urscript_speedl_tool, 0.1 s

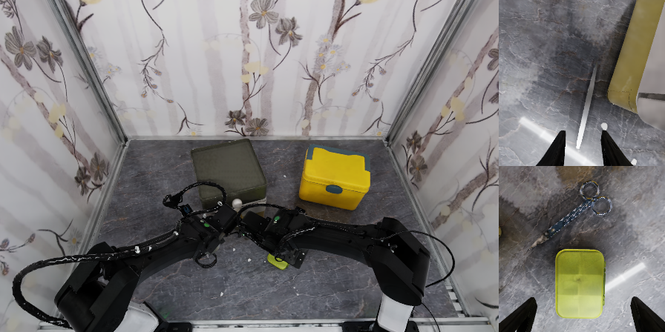R 114 817 348, 21 93 31, 85 -1 -53, 90. L -136 824 370, -23 88 41, 81 -6 58, 31. Camera 886, 1 78 63, 100 -1 0

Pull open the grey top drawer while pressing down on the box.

speedl(in_tool([-0.019, -0.017, 0.008, 0.06, -0.37, 0.02]), a=5) # right
rq_move(17) # right
speedl(in_tool([-0.010, 0.025, 0.033, -0.10, 0.02, -0.01]), a=5) # left
rq_move(175) # left
